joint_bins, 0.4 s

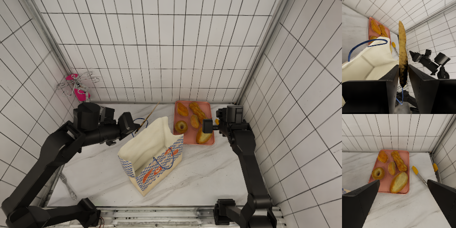R joints 1 69 74 -44 -1 0, 350 -297 291, 77 2 -64, 2 -100 -1, 86. L joints -38 69 94 -53 14 -54, 236 66 412, 52 -72 -46, -14 -60 79, 14. Camera -123 -58 915, 65 -1 -76, -1 -100 1

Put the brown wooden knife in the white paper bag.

128 128 128 128 128 128 255 101 140 144 94 117 95 0
